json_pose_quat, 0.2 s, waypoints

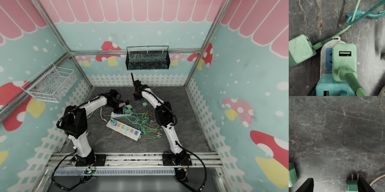R 501 -19 92, 40 18 -90, 42 -91 1, 57. L 368 119 63, 4 -46 -89, -99 -16 3, 40. Camera -58 -76 795, 63 0 -77, -1 -100 0
{"right": {"position": [0.501, -0.019, 0.092], "rotation": [0.046, -0.951, -0.210, -0.223], "gripper": 0.057}, "left": {"position": [0.368, 0.119, 0.063], "rotation": [0.165, 0.743, -0.626, 0.169], "gripper": 0.040}}

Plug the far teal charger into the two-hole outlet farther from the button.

{"right": {"rotation": [0.046, -0.951, -0.210, -0.224], "gripper": 0.058}, "left": {"position": [0.363, 0.123, 0.053], "rotation": [0.154, 0.750, -0.627, 0.146], "gripper": 0.000}}
